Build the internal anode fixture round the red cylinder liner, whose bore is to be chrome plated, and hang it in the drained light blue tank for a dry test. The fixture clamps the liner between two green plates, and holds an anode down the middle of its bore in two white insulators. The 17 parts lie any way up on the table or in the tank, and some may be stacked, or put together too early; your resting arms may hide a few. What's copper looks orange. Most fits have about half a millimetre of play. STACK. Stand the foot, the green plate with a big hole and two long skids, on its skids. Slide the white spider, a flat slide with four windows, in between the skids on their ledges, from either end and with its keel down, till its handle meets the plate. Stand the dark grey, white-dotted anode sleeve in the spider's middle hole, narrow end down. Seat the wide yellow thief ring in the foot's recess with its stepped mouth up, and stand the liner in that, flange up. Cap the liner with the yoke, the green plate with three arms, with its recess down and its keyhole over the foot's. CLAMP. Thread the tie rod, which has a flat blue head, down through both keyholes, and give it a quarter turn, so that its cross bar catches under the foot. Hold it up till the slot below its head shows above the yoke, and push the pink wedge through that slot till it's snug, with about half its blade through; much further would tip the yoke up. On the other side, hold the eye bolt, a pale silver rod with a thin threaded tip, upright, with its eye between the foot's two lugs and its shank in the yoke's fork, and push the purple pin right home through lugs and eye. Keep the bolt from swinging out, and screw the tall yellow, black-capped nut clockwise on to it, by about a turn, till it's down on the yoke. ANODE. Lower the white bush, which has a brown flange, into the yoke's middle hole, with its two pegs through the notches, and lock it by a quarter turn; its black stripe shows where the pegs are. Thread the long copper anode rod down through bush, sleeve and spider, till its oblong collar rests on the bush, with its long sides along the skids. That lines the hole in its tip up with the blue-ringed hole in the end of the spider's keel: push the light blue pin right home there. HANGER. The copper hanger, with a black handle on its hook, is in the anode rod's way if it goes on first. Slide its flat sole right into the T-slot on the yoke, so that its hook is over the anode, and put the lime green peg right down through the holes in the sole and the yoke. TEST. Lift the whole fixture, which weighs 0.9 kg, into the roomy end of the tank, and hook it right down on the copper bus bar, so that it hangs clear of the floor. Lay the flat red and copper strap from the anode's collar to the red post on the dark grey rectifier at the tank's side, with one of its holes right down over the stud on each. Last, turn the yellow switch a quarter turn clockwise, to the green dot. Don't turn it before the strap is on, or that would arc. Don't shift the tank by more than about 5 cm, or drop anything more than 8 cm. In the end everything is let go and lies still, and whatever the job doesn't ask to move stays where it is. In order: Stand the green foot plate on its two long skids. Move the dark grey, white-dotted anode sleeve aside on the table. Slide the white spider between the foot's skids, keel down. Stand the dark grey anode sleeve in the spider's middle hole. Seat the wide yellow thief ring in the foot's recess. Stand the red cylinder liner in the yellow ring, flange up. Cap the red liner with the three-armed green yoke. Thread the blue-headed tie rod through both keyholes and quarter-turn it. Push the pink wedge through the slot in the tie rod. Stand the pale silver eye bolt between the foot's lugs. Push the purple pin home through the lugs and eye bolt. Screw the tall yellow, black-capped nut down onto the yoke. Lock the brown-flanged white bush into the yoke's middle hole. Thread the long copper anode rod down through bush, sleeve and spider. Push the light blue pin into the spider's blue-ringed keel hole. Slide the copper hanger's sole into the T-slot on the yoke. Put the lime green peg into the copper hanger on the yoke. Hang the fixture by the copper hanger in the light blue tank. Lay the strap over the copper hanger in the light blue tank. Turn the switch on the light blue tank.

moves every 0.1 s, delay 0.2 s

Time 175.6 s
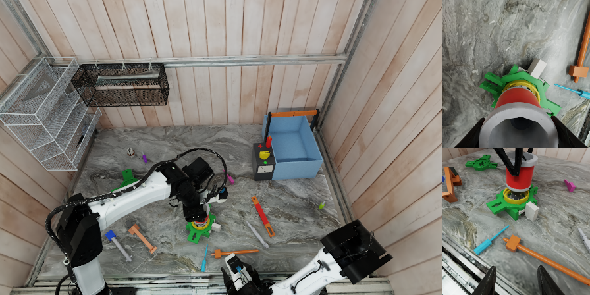C551 R501707300452543576584499554047 L477700340520598503520499402068

L498499499500500504490
L499499500500500504490
L499499500500500503490
hold
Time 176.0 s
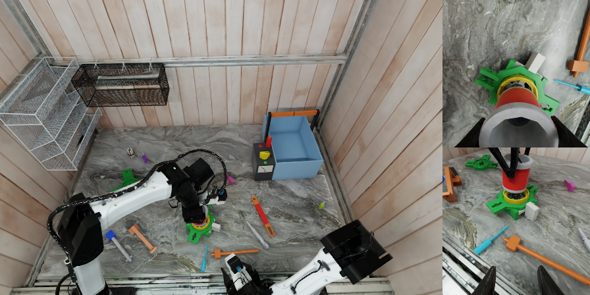C551 R501707300452543576584499554047 L476700339516599502520499402068

L498501499
hold
hold
hold
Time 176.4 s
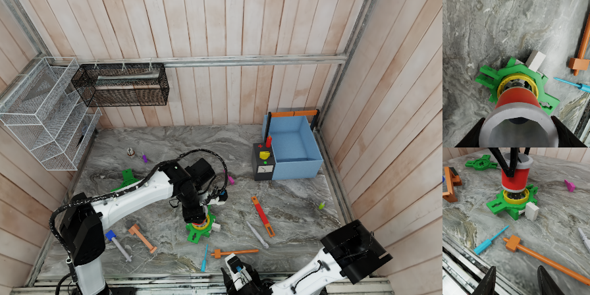C551 R501707300452543576584499554047 L475700339514599502520499402068

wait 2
L502503500
L502506499
L502508500
L501510500
L500511500
L499513499
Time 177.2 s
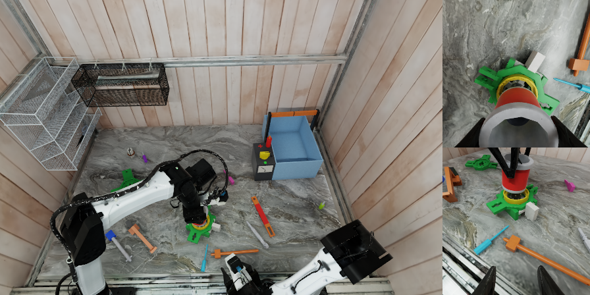C551 R501707300452543576584499554047 L476700339514599502519499402068

L499513499
L499512499
L501510499
L502509500
